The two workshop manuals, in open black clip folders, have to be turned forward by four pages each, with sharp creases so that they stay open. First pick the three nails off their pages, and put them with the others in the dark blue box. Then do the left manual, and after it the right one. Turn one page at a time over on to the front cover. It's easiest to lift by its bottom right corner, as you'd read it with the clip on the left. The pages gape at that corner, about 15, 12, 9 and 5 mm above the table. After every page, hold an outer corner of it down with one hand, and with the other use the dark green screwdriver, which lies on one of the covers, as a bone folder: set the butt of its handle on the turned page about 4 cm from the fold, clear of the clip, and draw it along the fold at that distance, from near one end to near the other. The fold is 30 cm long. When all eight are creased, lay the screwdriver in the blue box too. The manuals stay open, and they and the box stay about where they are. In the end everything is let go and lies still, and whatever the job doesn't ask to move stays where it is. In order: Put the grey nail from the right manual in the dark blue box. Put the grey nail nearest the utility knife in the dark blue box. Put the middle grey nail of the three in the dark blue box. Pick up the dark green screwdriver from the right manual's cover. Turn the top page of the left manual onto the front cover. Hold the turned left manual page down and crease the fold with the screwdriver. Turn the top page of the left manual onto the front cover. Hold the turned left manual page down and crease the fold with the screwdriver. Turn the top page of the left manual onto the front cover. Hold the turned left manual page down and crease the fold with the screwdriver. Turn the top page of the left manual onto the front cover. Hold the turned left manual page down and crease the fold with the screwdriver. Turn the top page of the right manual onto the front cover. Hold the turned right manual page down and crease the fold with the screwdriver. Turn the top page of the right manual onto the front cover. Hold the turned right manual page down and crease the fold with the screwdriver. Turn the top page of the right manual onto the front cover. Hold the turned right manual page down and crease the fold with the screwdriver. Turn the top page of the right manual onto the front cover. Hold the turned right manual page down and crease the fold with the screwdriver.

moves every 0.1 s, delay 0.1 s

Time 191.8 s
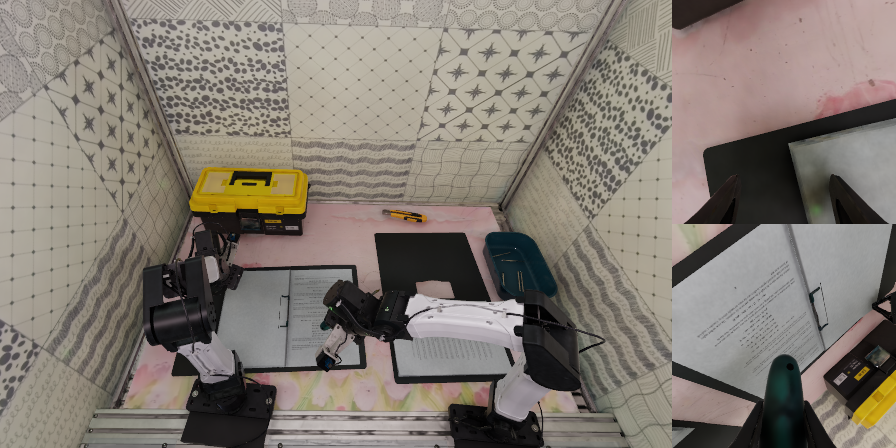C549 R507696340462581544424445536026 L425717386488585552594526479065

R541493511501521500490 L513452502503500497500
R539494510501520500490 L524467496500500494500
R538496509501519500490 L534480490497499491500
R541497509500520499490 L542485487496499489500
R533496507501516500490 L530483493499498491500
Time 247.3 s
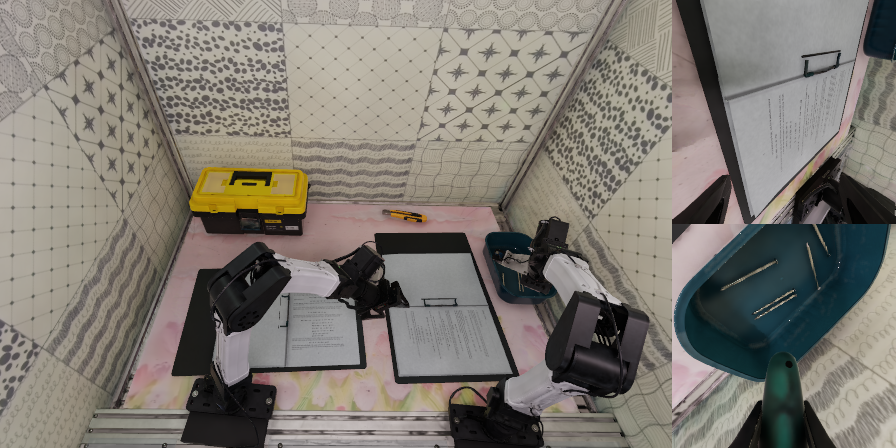C549 R647695372548581534541445573026 L548709351573568498568427501082

R550492498500501495490 L505466469503493487500
R542493496499502495490 L507465476504494488500
R525492494498501496490 L507466479504494487500
R512491494498501496490 L507468479504493487500
R509490492499502496490 L504473470503493488500
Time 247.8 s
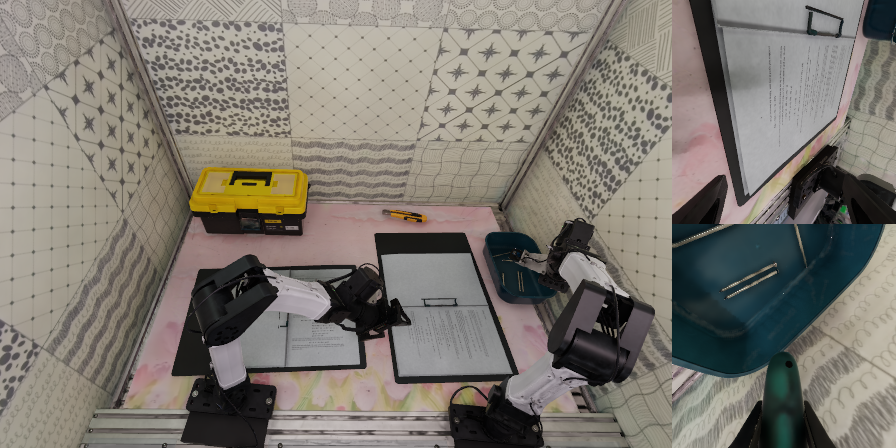C549 R658695374549580535540444572026 L546710337575566500566425505085

R508492491498502496490 L506471478502494488500
R508493490498503496490 L507471480502493487500
R508493490498503496490 L508471483502492487500
R507493491499503497490 L506473481503492487500
R507493491499503497490 L507472481502494487500
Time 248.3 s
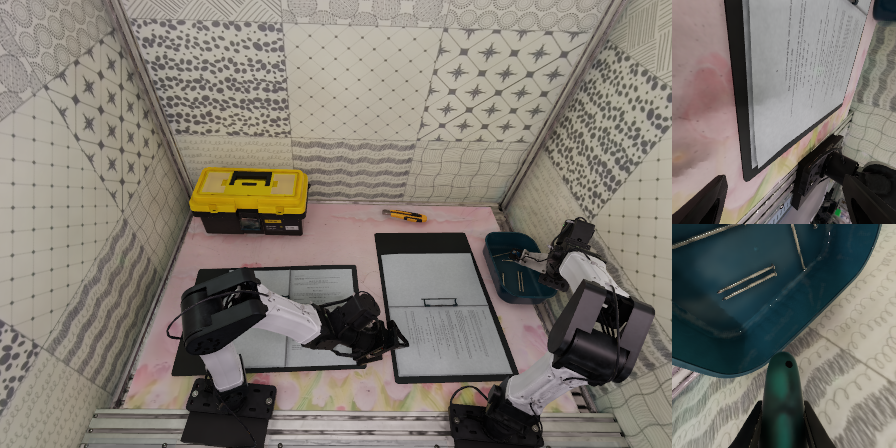C549 R659695374549580535539444573026 L544713323576565500565424508085

R506493492499503498490 L508471489502493487500
R503494494 L512471495502494488500
R501496496 L514473498503495488500
R500498499 L515474500503495489500
L514479500503496490500
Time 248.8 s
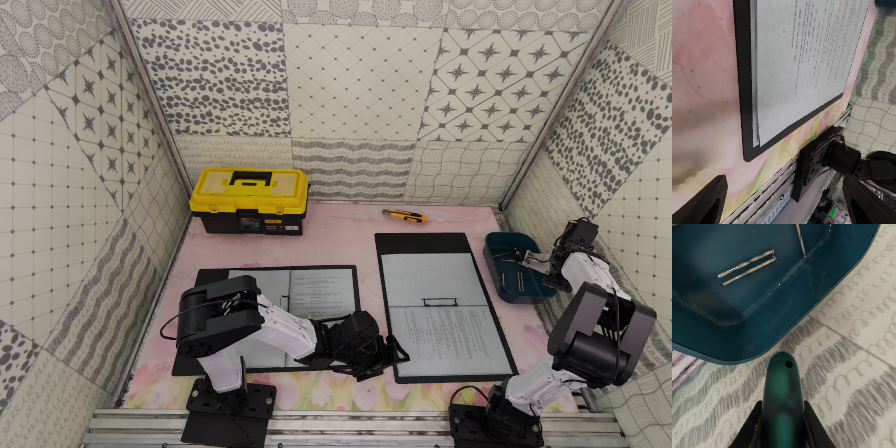C549 R660693371551579533540444573026 L545712317579562503561422509085

L513483499502496492500
L512485498502497492500
L511485498501497492500
L510482500502497492500
L510480502502497492500
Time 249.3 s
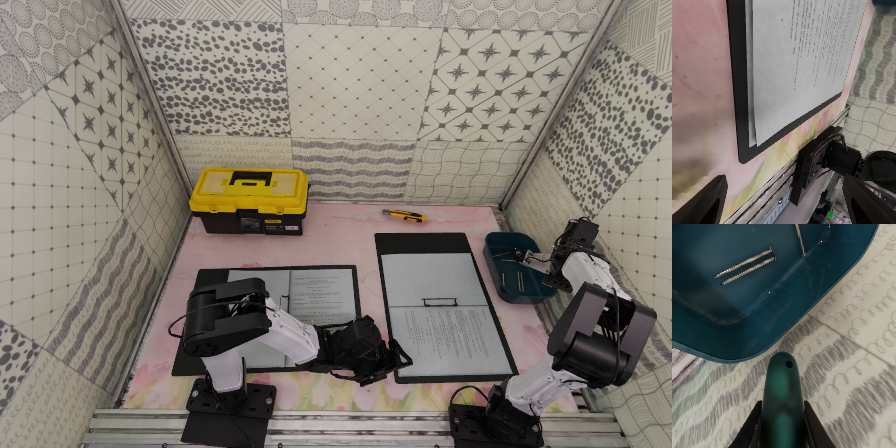C549 R660693372552579533540444573026 L546715316579561504561421510085

L509479503502498492500
L509479503501498493500
L508480502501498493500
L508480502501498493500
L508481502501499494500
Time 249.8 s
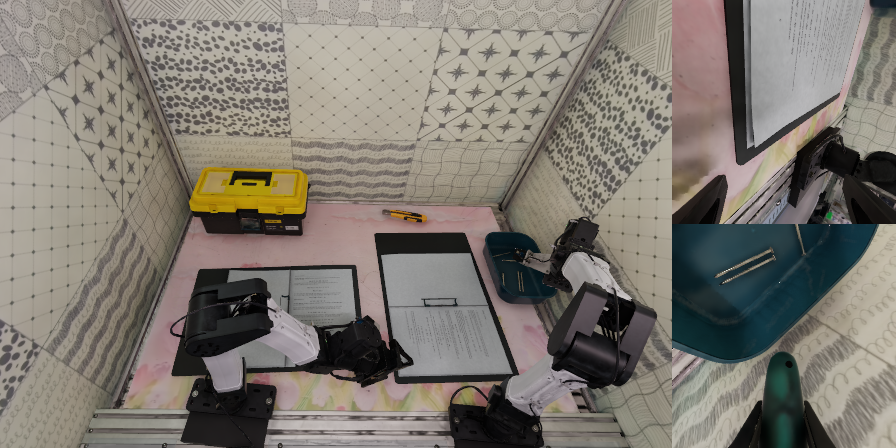C549 R660693372552579533540444573026 L547714316580560505559420510085

L507482502501499494500
L506484502501499495500
L505487501501500496500
L504492501
L503496500
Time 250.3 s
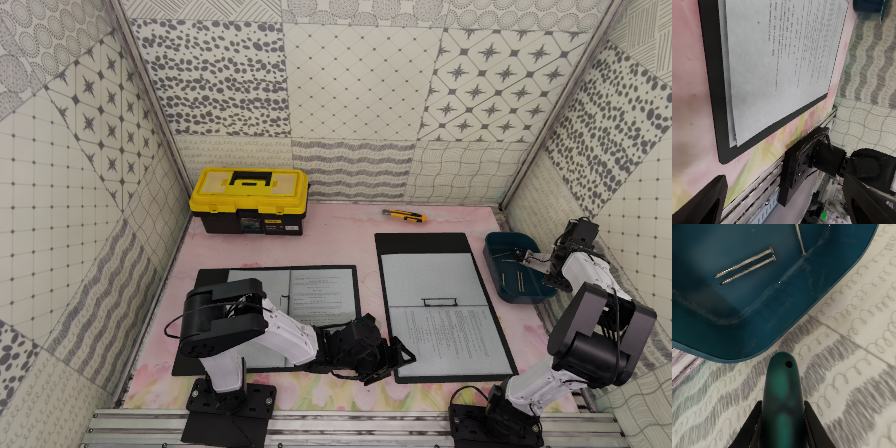C549 R660693372552579533540444573026 L548710316583556506555417510085

L502498500
hold
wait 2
L503508500
L506513500
L508517500
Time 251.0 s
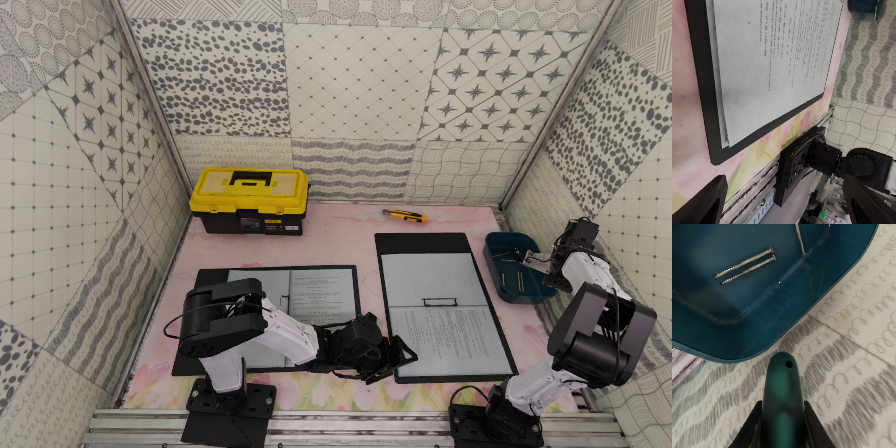C549 R660693372552579533540444573026 L549709317583555506554416510085

L505516500
L505514500
L506511500
L506513499
L505514499
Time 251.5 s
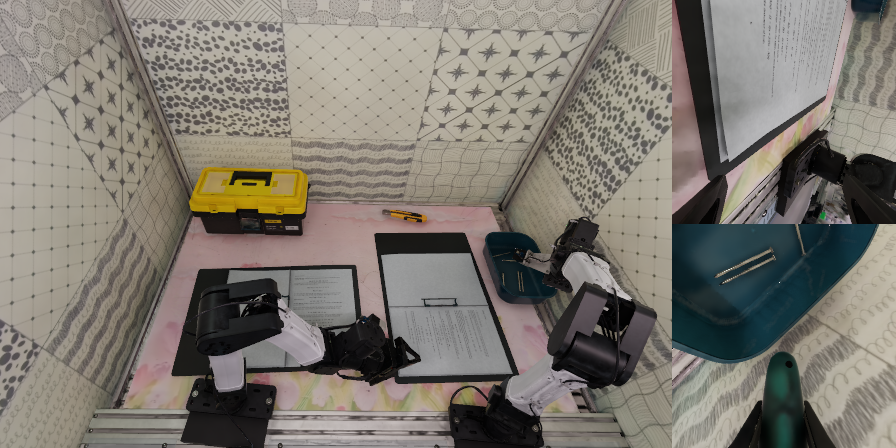C549 R660693372552579533540444573026 L552713317583555506554417510085

L505513499
L507512499
L506511498
L503510498
L500509498
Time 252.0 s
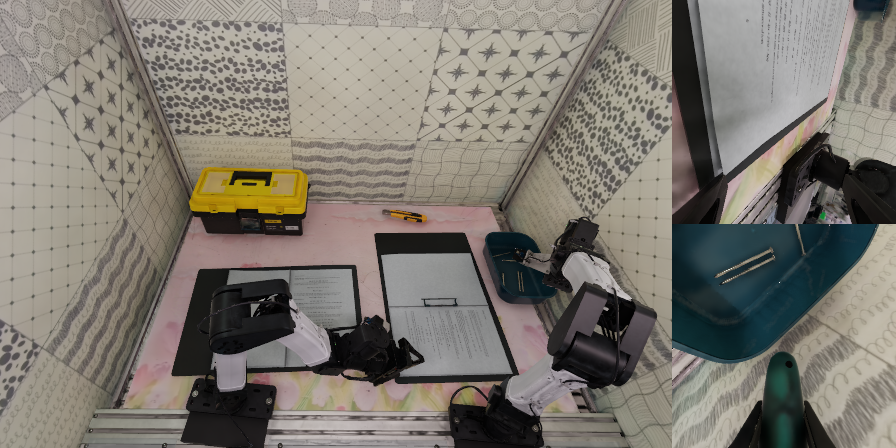C549 R660693372552579533540444573026 L554714317584554506553416510085

L499509498
L499510498
L498510499
L498509499
L499506499
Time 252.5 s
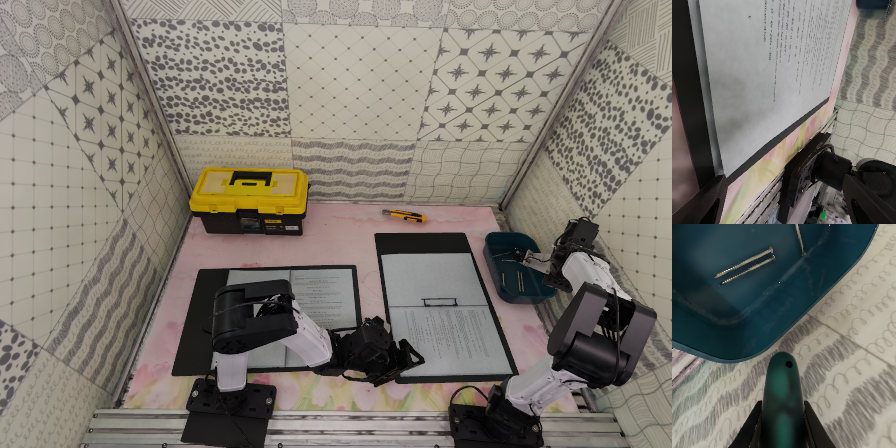C549 R660693372552579533540444573026 L554716317583555506555417510085

L499503499
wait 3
L500502500
L502503500
L502503500
L502501500
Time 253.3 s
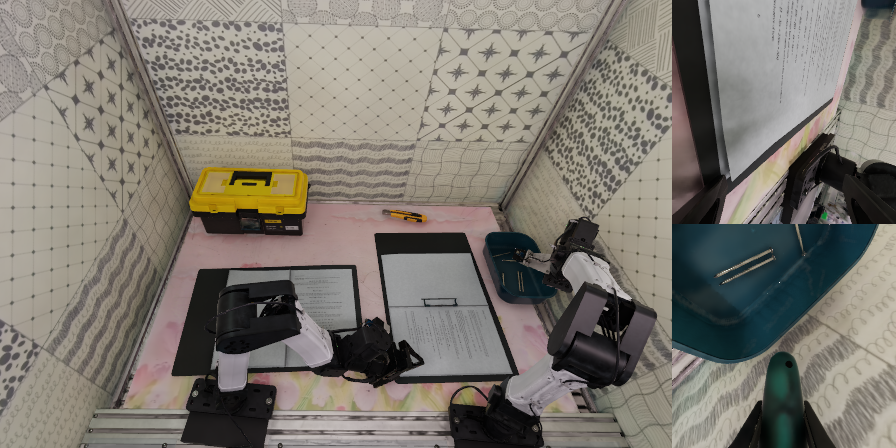C549 R660693372552579533540444572026 L554717317583556506555417510085

hold
hold
hold
hold
hold
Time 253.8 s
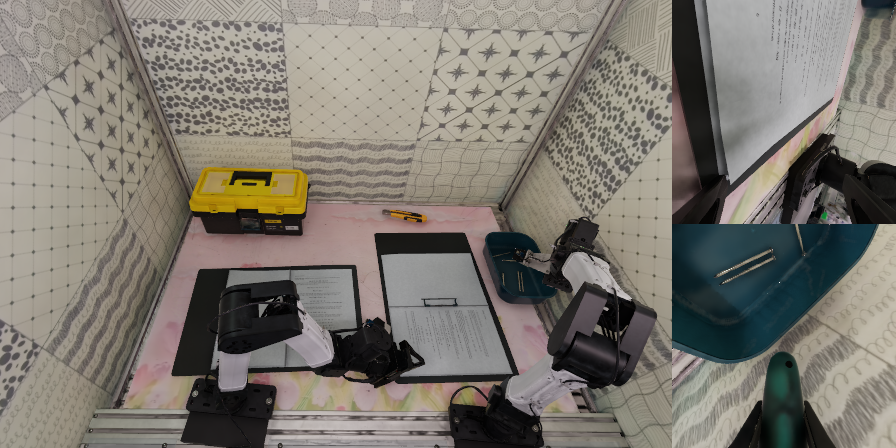C549 R660693372552579533540444573026 L555717317583555506555417510085

hold
L500500500500500500477
L500500500500500500477
L499500500500500500487
hold
hold
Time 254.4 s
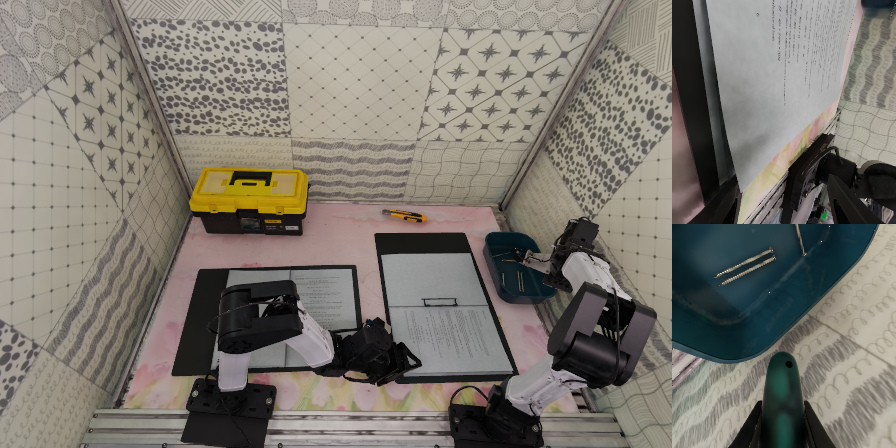C549 R660693372552579533540444573026 L555717317583555506555417510062

hold
L501494502
L502487503
L502487503
L502487503
L501488503
L500490503
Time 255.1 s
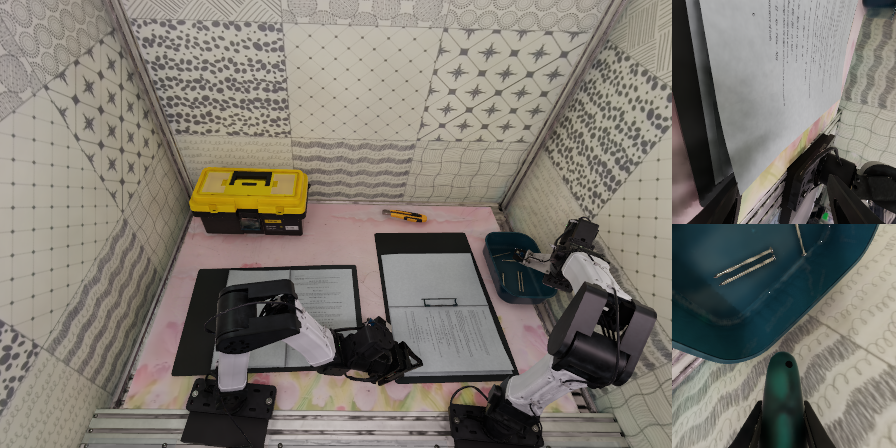C549 R660693372552579533540444573026 L555716317582557506556418510062

L500490503
L501489503
L501490502
L501494502
L501498501
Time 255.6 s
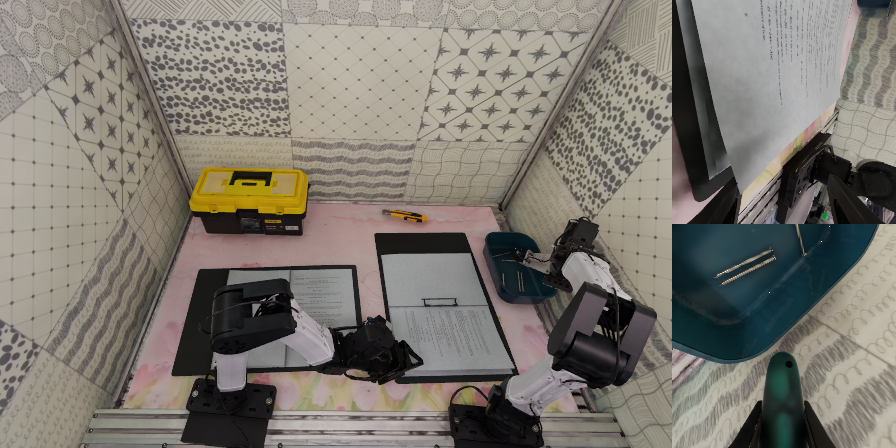C549 R660693372552579533540444573026 L555714317583556506555417510062

hold
hold
L504495506
L507490511
L510482516500498500500
L509476518
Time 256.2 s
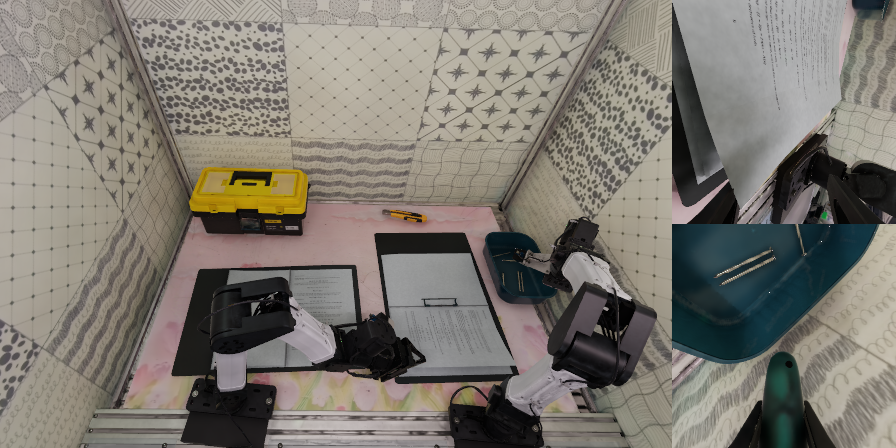C549 R660693372552579533540444573026 L558711320583555507554417510062

L506471520500496502500
L503469522500495503500
L499476519500496504500
L496480522500495506500
L494483525500494508500
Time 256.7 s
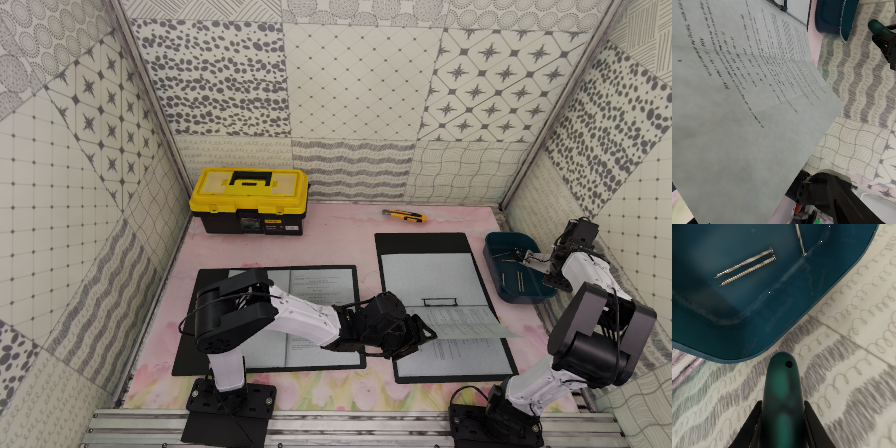C549 R660693372552579533540444573026 L562697328584553511552416511062

L495480528501494508500
L494479533501493508500
L493481536501492508500
L492484539501492508500
L492492529501493508500
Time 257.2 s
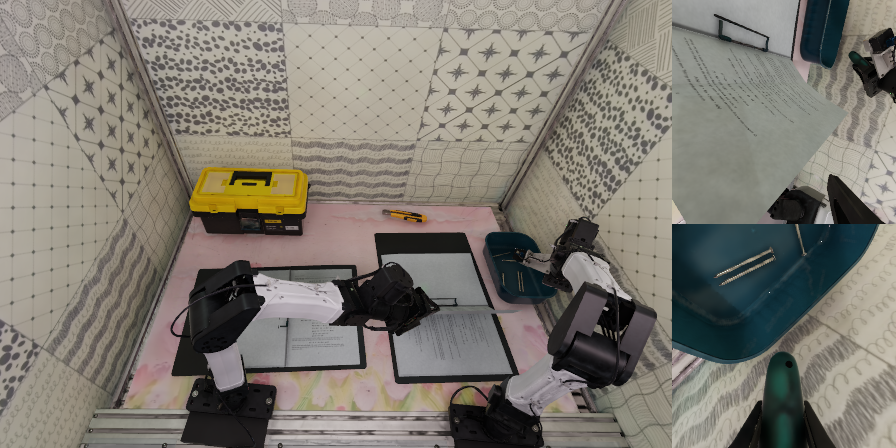C549 R660693372552579533540444572026 L562684341580557519555418515062

L493498531501496509500
L493503534500497510500
L495503542500498510500
L496509532499499509500
L497515529499503510500
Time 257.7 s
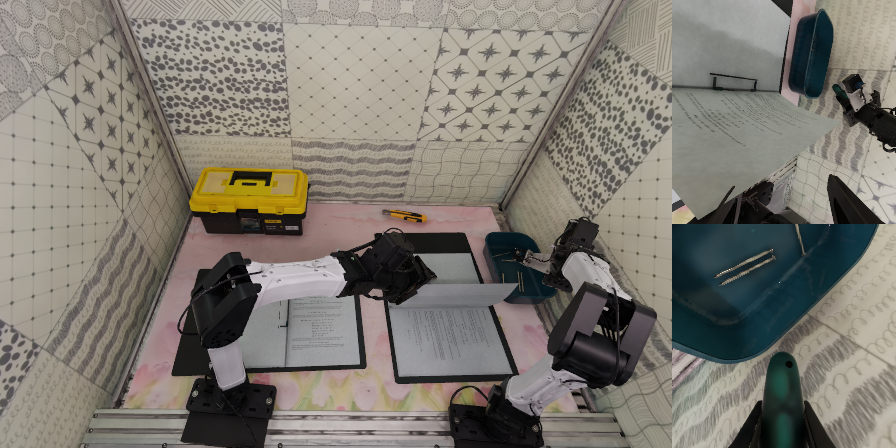C549 R660693372552579533540444572026 L561676357576559527557419516062

L497519529498505510500
L498518538499507510500
L497518531499505508500
L498521529499508508500
L499525528499511508500
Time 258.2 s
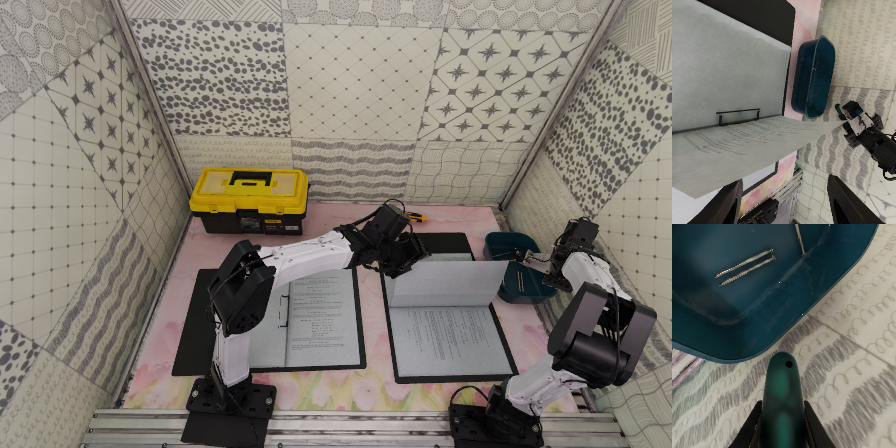C549 R660693372552579533540444572026 L560676372573564525563423511062

L500526535499512507500
L498527529499510507500
L497532526498511506500
L499535524499512506500
L501538529499513505500
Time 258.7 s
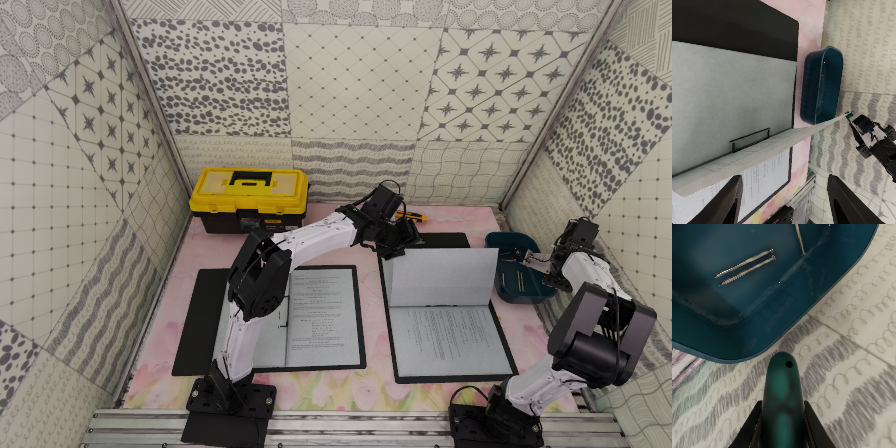C549 R660693372552579533540444572026 L560681387573566518567426501062

L499535522498510505500
R485501499500502500490 L498539520498510505500
R471501498500503500490 L499542518499511504500
R459502496499505501490 L501546523499512503500
R464503491498505501490 L499543519498510504500
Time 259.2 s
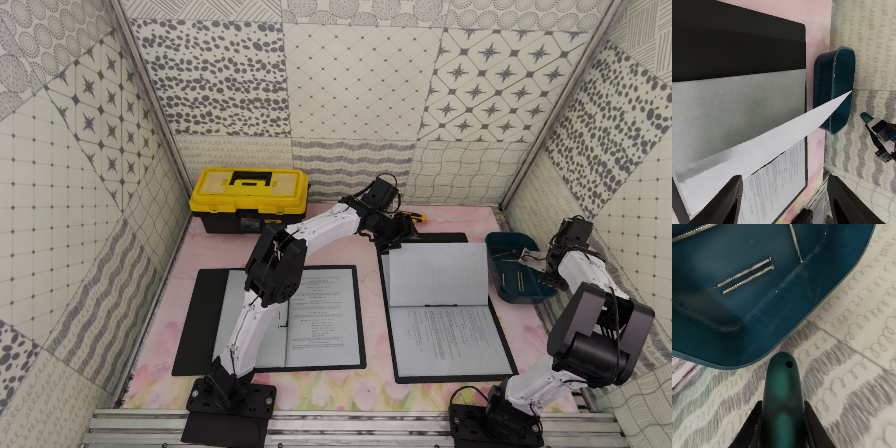C549 R654693374551579534540443572026 L560689397572568513569428493062

R466503485498507501490 L499546515497510504500
R464504482497509500490 L501547511497511503500
R459505480496510500490 L504550511498512502500
R467504483496507500490 L501545507497509502500
R470504480496509500490 L498541501496506502500
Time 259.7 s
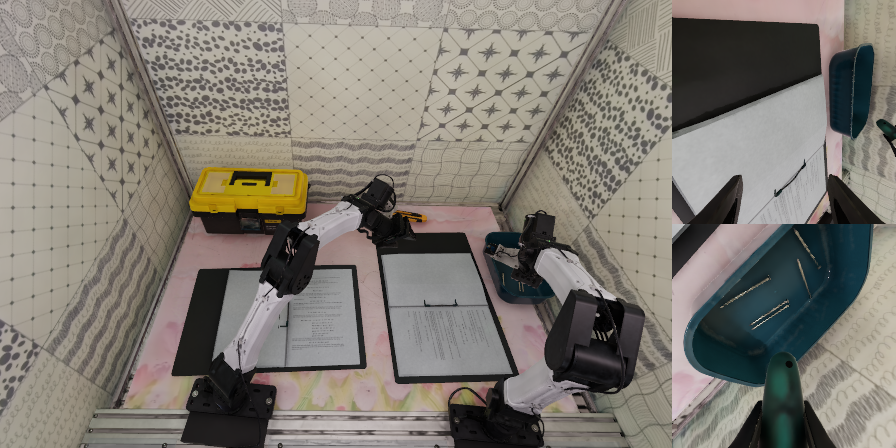C549 R637693375550580533544444570026 L561702404572569507569429484062

R469504479496510499490 L498533496496504502500
R461503479496510499490 L500529496497503501500
R469501482497507499490 L500530496496502501500
R474504482497509498490 L499534496496501502500
R474507483497510498490 L498538495495501502500
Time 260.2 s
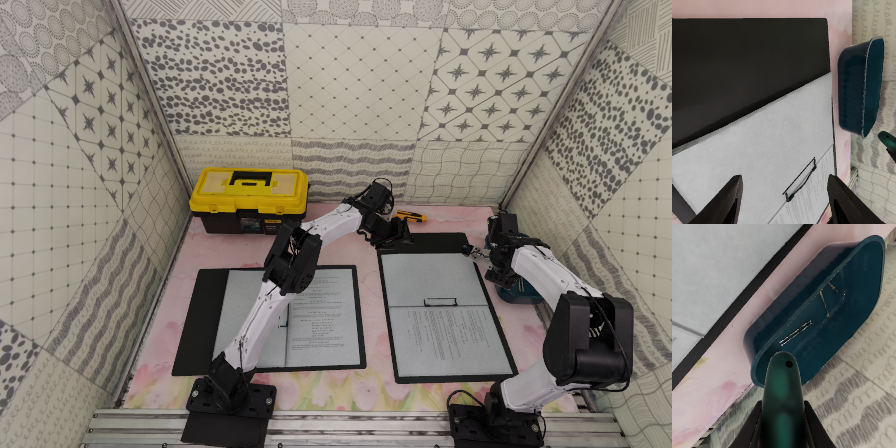C549 R624695373550582528550446568026 L560704405572569505568429482062

R476507485497509497490 L498538495495501502500
R482521488497507497490 L497539495495501502500
R495531489497506497490 L497538495495501502500
R503538490498505496490 L496538495495500502500
R505540490497503496490 L496537495495500502500
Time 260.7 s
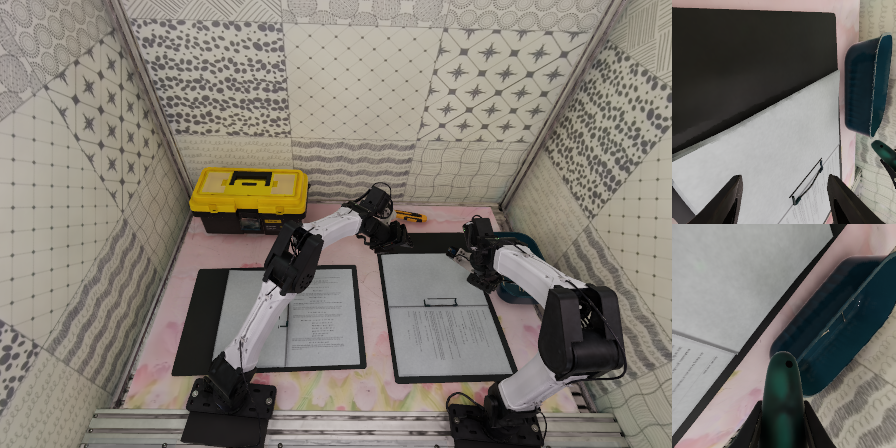C549 R615703371551583524554447565026 L560709404572569505569430482062

R506534493498502496490 L496535496495500502500
R505524496500502496490 L496531497496500501500
R504519496500501496490 L496531497496500502500
R504516494499501496490 L495533495495500502500
R504516492498501496490 L495531495495500502500
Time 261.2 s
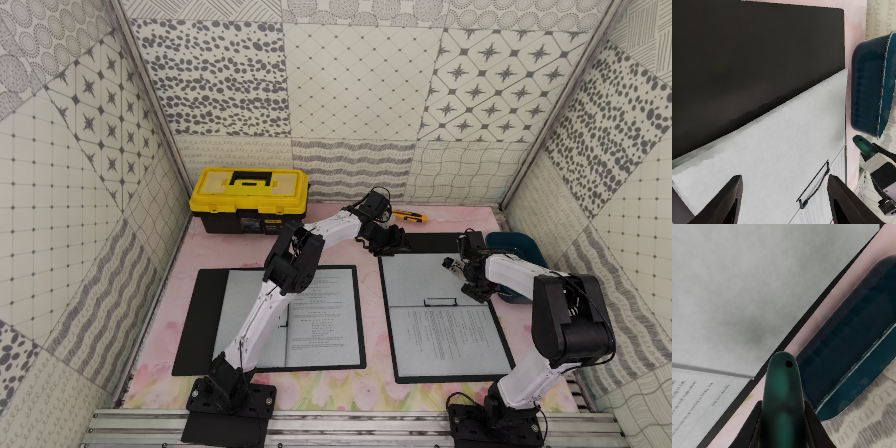C549 R615713372551582525555447564026 L560712404572569505569430482062

R504514490497501496490 L495531495495500502500
R503514489497501496490 L494531495494500503500
R503513488497501496490 L494530496494500503500
R503514488497501496490 L494532495494500504500
R503513487496500496490 L494533494494500504500
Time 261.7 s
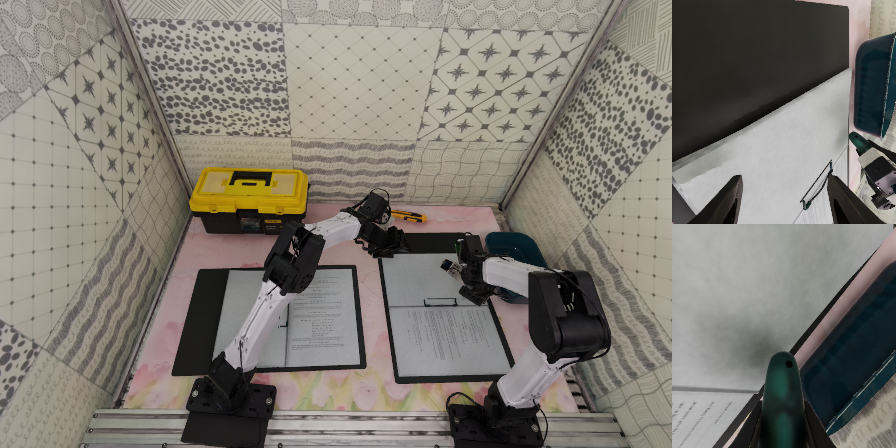C549 R615718372551582525556446563026 L559713403572570505569430482062

R503510488496500496490 L494532494494500504500
R503507488496500496490 L494530494494500504500
R502505489496500496490 L494530494494500503500
R503505488496500496490 L494530494494500503500
R503506487495500496490 L494530494494500504500
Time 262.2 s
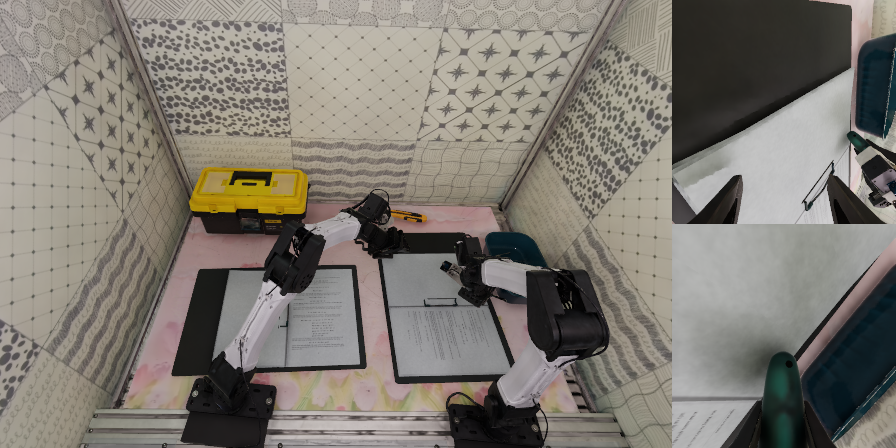C549 R615718372551582525556446563026 L559714403571570504569430483062

R503506487495500496490 L495527495495500503500
R502505488496500496490 L497517496496500502500
R502505489496500497490 L498511497497500502500
R503505490496500498490 L498511497498500502500
R503504491495500499490 L498511497498500502500
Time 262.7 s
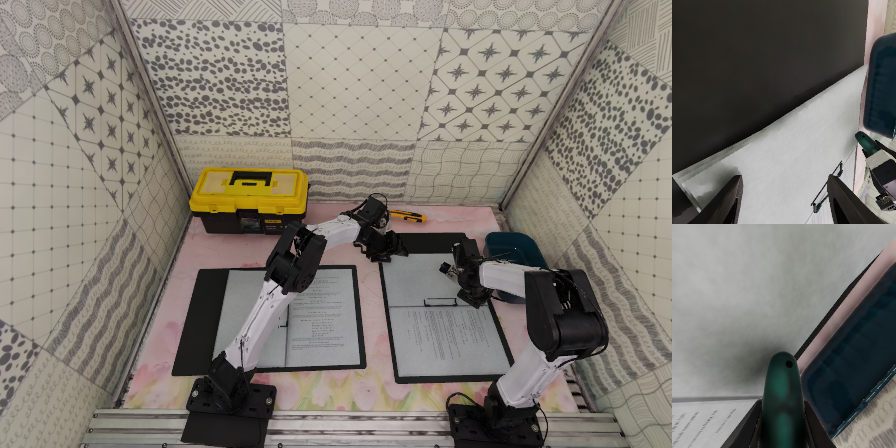C549 R615718371554580526553443563026 L558718403571570502570430485062

R501504491496500500490 L498511497498500503500
R501504492496500500490 L498510497498500503500
R501504492496500500490 L498510497498500503500
R492505495496500501490 L495510495498500503500
R483505498496499501490 L493510494498500503500
R473505499496499502490 L493510494498499503500
R465505500496498504490 L494510493498499503500
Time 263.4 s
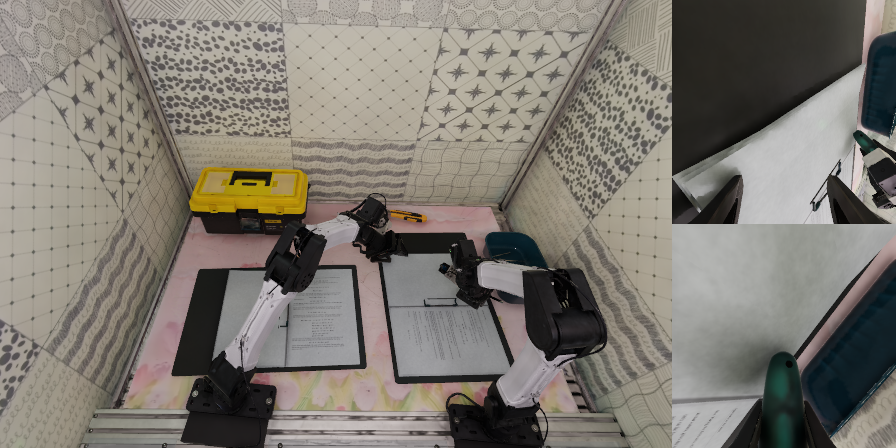C549 R614718371558578524552442563026 L558718403573568501568428484062

R457506501497498508490 L493510494498499505500
R451507502499498510490 L493510495498499505500
R446507504501497512490 L493510495498499505500
R443507505502497513490 L493510494498499505500
R440507507503496514490 L494511494498499506500
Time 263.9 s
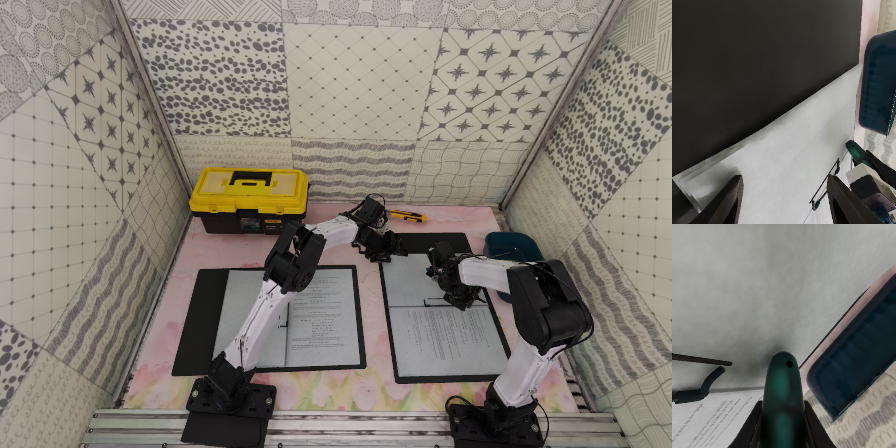C549 R604718369561576523548442565026 L558718403573568501567428484062

R439507508504496514490 L494511494498499506500
R437508509505497514490 L493510495498498506500
R436508509506497515490 L493510495498498506500
R435507511507497516490 L493510495498498506500
R433508511507497517490 L493510495498498506500
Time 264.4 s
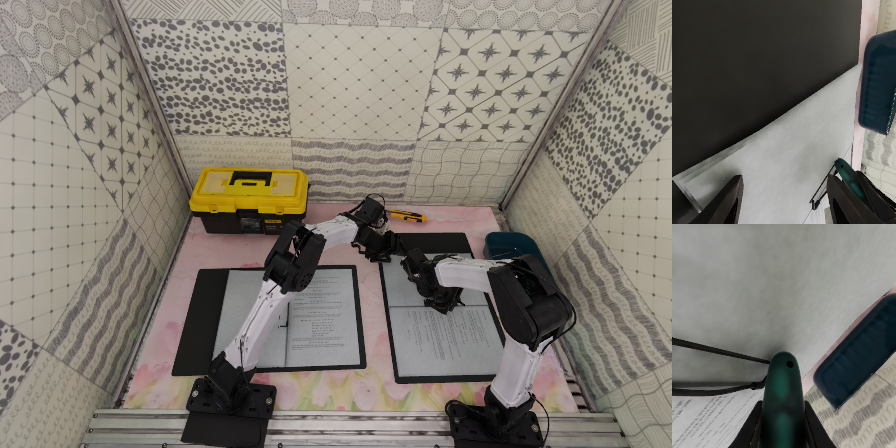C549 R591718367563573526543439567026 L558718403574568501567427484062

R431507512507497518490 L492511495498498506500
R430507512507498518490 L492511495498498506500
R429508512508496518490 L492511495498498506500
R428507512508495518490 L493510495498498506500
R429507511509493518490 L493510495498498506500
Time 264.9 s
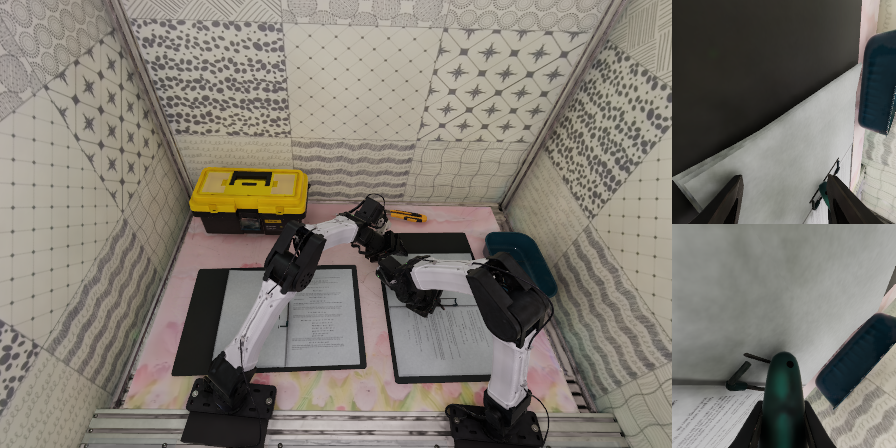C549 R577718366562571532537437568026 L558718403574568501567427484062

R431507512509493519490 L492511495498498506500
R439507512508494519490 L492511495498498506500
R443507514508495519490 L492510495498498506500
R444507514507496519490 L493510495498498506500
R444507514507496519490 L493511495498498506500
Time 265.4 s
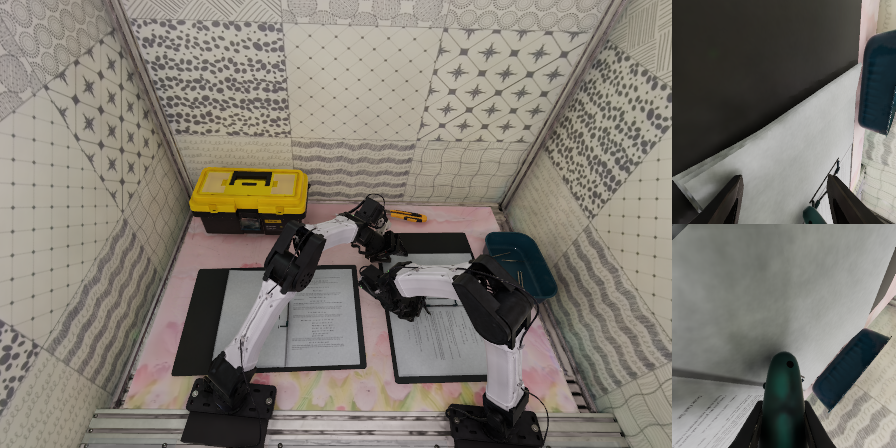C549 R568718366560570539531434569026 L558718403574568501567427484062

R444507514507496520490 L492511495498498506500
R449507514506497521490 L492511495498498506500
R450507514506498521490 L492511495498498506500
R450506514506498520490 L493511495498498506500
R447506514506498520490 L493511495498498506500
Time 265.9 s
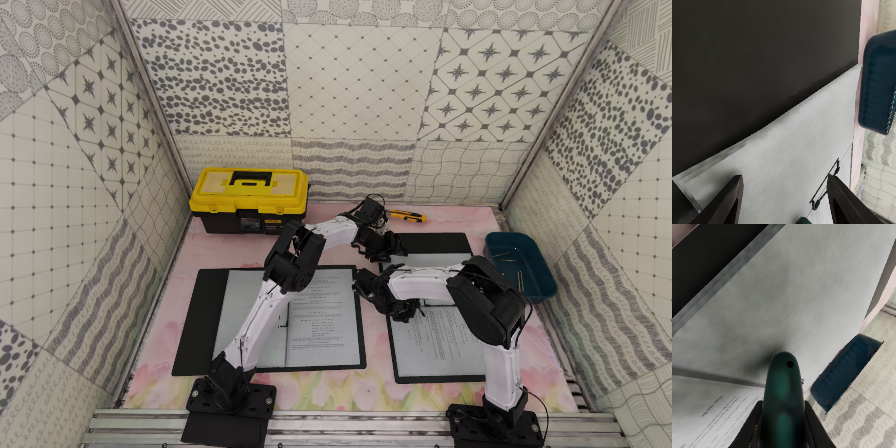C549 R564719366559569542529433569026 L558718403574568501567427484062

R447506514506498520490 L493511495498498506500
R451506514505498520490 L492510496498498506500
R455506513505499520490 L492510495498498506500
R457506513505499520490 L492511495498498506500
R458506513505499520490 L493511495498498506500
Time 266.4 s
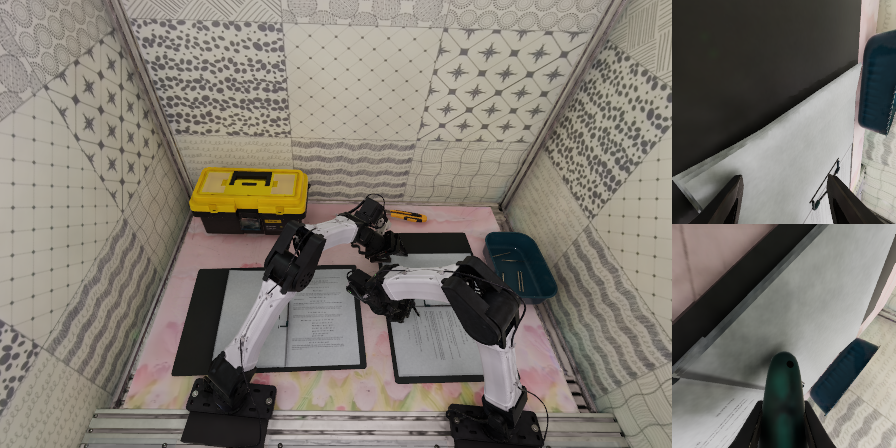C549 R561719366558569543529433569026 L558718403574567501567427484062

R458506513505499520490 L493510495498498506500
R458506513505499520490 L493510495498498506500
R458506513505499520490 L492510495498498506500
R458506513505499520490 L492510496498498506500
R458506513505499520490 L492510495498498506500
R456506515505499520490 L493510495498498506500
R454505516505499520490 L493510495498498506500
R454505516505499520490 L493511495498498506500
R455505516505499520490 L492511496498498506500
R457505515506499519490 L492510495498498506500
R458505515506499519490 L493510495498498506500
R458505515506499519490 L493511495498498506500
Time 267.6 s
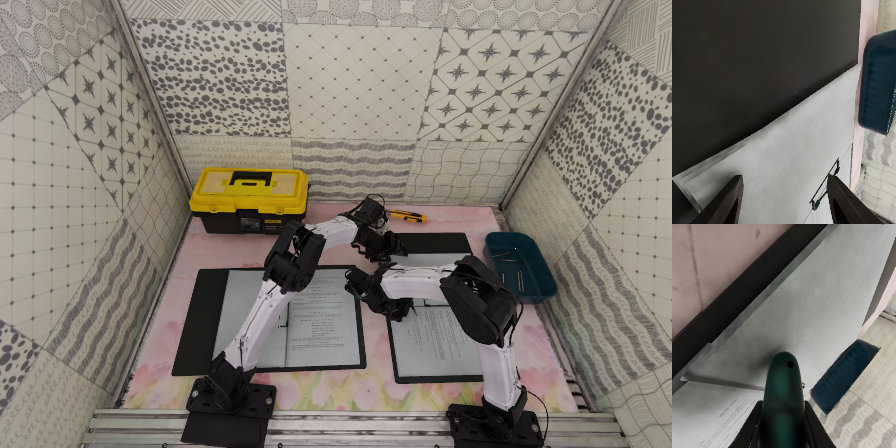C549 R560719366558570542529434569026 L558718403574567501567427484062

R458505515506499519490 L493511495498498506500
R458505515506499519490 L492511495498498506500
R459505515506499519490 L492511495498498506500
R454505516507498522490 L492511495498498506500
R449506517507498524490 L493511495497498506500
R444506519508498526490 L493511495497498506500
R439506520508497528490 L493510495498498506500
R434506521509497530490 L493510495498498506500
R430506522509496532490 L493510495497498506500
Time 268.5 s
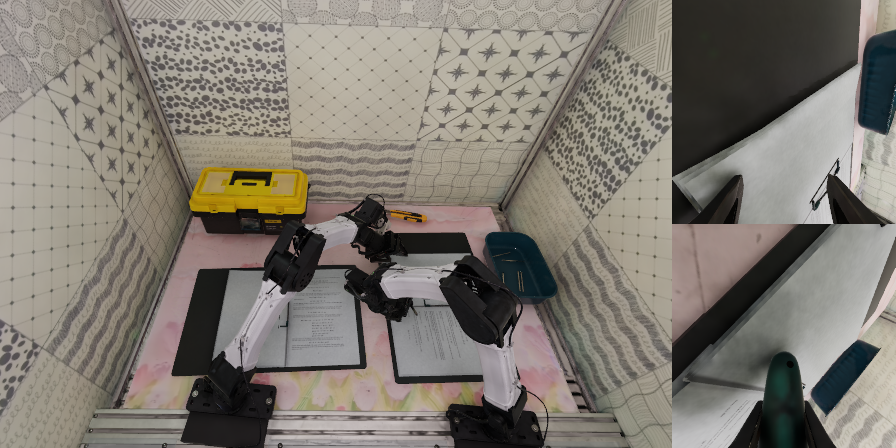C549 R559719366557570543530434569026 L558718403574567501567427484062

R434506521509497530490 L492510495497498506500
R439505521508497528490 L493511495497498506500
R452496519507498526490 L493510495498498506500
R464486517506498523490 L493510495498498506500
R474478515506499520490 L493510495498498506500
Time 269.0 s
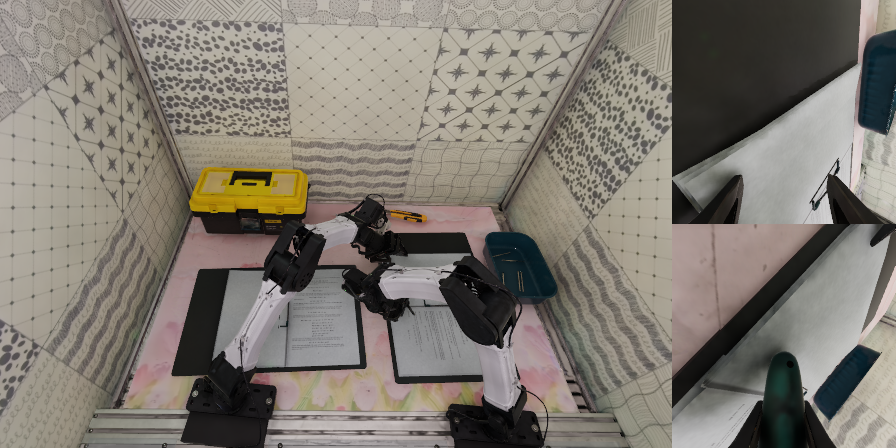C549 R557719367554572544532435569026 L558718403574567501567427484062

R486468513505499517490 L493511495497498506500
R501460510505500510490 L493510495498498506500
R514458508504500505490 L492510496498498506500
R522459506503501502490 L493510496498498506500
R527461505502500500490 L493510495498498506500
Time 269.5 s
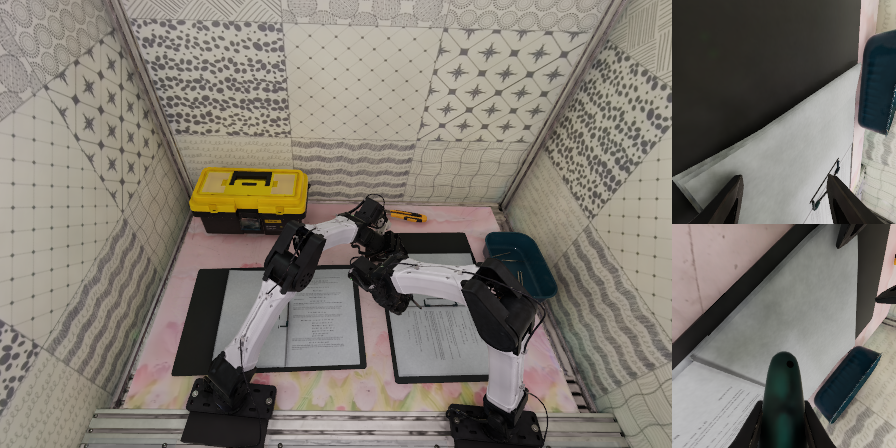C549 R560710367549576543537437569026 L558718403574567501567427484062

R527462505502500500490 L493510495497498506500
R531466507503500501490 L493511495497498506500
R533469508503500502490 L492511495497498506500
R536472509503500503490 L493510495498498506500
R523476511504499504490 L493510495498498506500
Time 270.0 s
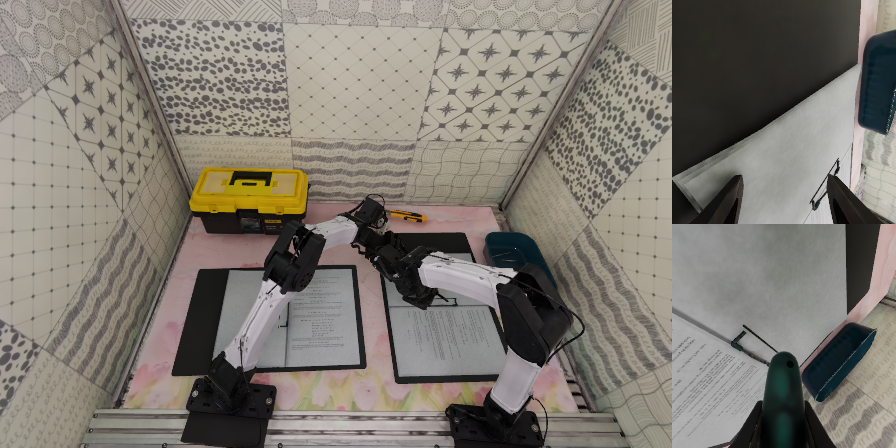C549 R576702365554576537537440571026 L558718403574567501567427484062

R521477512504498505490 L493511495497498506500
R522478512504498505490 L493511495497498506500
R530477512503498506490 L493510495498498506500
R521479513505498506490 L493510495498498506500
R520479514505497506490 L492497495498498506500
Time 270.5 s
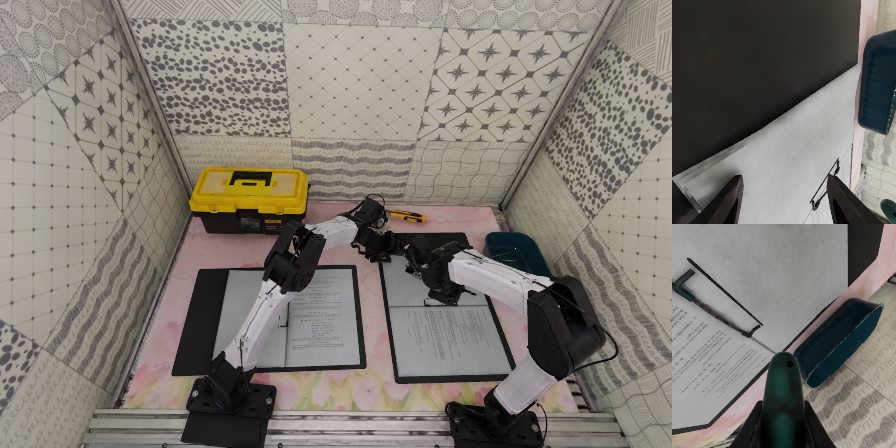C549 R592697364556577531538443573026 L558718403574567501567427484062

R521480515505497506490 L492484495498498505500
R528479515505498506490 L492471495499499505500
R521479516507498506490 L493469496499499505500
R520480518508497505490 L494458493500499503500
R523482519508496505490 L496448492
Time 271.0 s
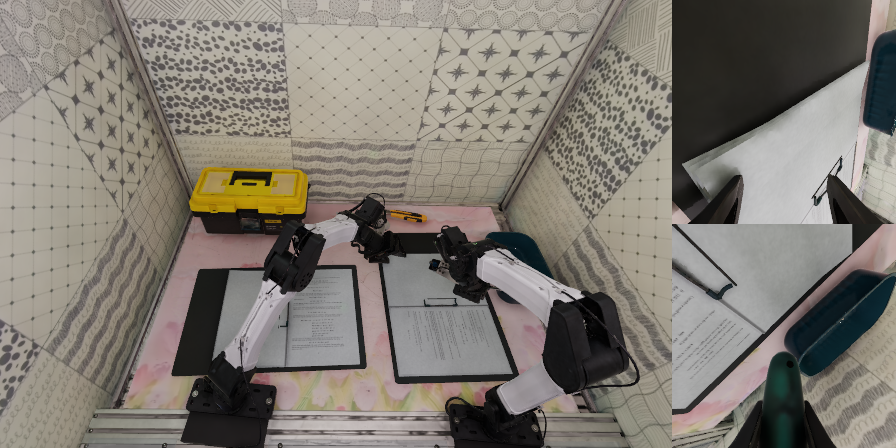C549 R604695363556579526539447575026 L556718401570571499571430487062

R531483520508497505490 L498436492504499498500
R523482521509496505490 L501435496506499496500
R522483523511495504490 L503438486506498494500
R525485525512494504490 L503447473505497493500
R534485525512495504490 L502455461504497493500
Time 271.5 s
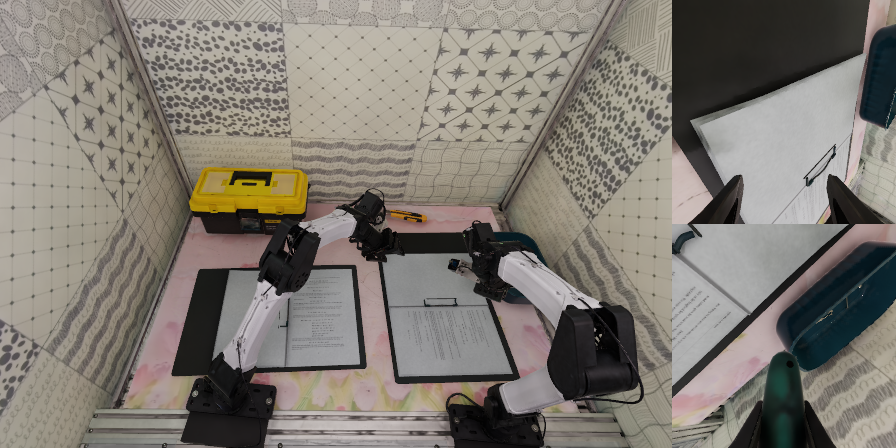C549 R618695362555581522541451577026 L552712396568573497573432490062

R526482527513495503490 L507455473505497492500
R525481530514494502490 L510452477507496490507
R528482530514494501490 L510451478508495489507
R537482529514494501490 L506454469507495490500
R530481529514495500490 L510453478507496490500
